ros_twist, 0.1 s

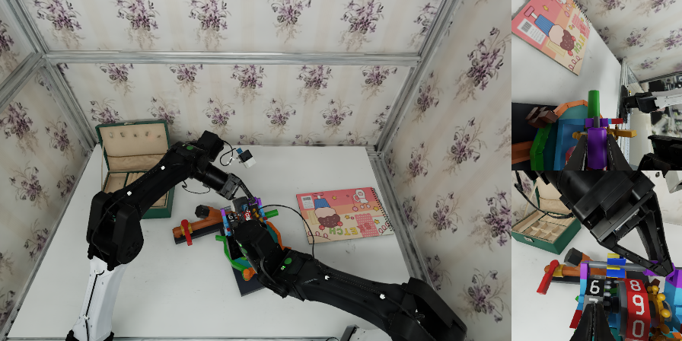R 287 -21 175, 79 42 -45, 44 -90 -8, 0. L 370 -58 174, -27 -84 -46, -61 -22 76, 17. Camera -113 -62 867, 65 -1 -76, 0 -100 2

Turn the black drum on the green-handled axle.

right_twist: {linear: {x: 0.015, y: 0.005, z: 0.005}, angular: {x: 0.00, y: 0.00, z: 0.00}}
right_gripper: {position: 0.000}
left_twist: {linear: {x: 0.000, y: 0.000, z: 0.000}, angular: {x: 0.00, y: 0.00, z: 0.00}}
left_gripper: {position: 0.000}
